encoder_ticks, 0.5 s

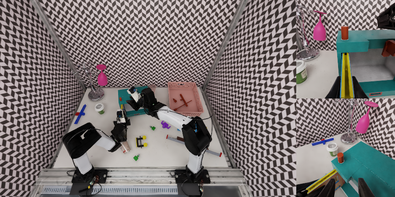R joints 38 104 78 7 -20 -8, 401 78 237, 49 81 -32, 86 -51 0, 37. L joints -46 103 27 78 -53 2, 357 134 152, 99 13 1, 13 -99 0, 14. Camera -119 -55 878, 64 1 -77, 0 -100 -1
2478,3234,2937,2123,1819,1961,37,1530,3221,2353,2933,1448,2068,14

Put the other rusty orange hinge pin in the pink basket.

2507,3280,2932,2242,1846,1995,32,1530,3221,2353,2933,1448,2068,0
